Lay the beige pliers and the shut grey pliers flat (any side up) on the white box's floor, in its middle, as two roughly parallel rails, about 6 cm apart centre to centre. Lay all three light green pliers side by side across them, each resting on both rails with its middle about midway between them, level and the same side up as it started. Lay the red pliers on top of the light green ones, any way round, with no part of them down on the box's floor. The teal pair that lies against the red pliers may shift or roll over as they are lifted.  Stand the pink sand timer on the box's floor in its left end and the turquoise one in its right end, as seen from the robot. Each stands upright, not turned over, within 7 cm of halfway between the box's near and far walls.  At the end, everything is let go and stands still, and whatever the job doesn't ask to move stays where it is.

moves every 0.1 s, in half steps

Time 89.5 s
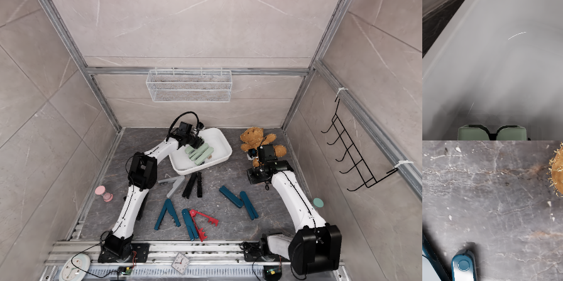C550 R551688349490592539597500526029 L486710424550568553573499432045

L501476499
L500454500
L499424499
L497402497
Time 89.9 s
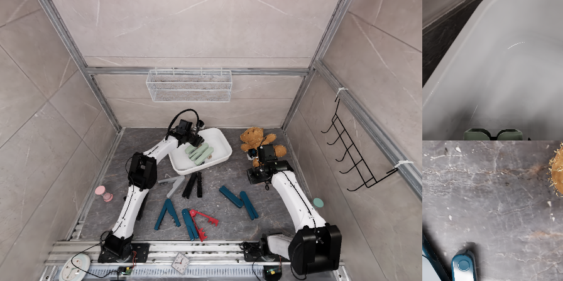C550 R551688349490592539597500526029 L486707424550568553573499432045

L496422493
L476436471494500503500
L455446451493498504500
L457448450494498503500
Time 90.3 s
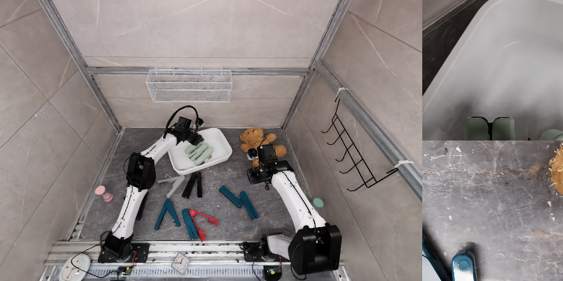C550 R551688349490592539597500526029 L484702421549571550574497432045

L444430451500496500522
L437422455504496499522
L431432449503494500512
L430436450504494499500
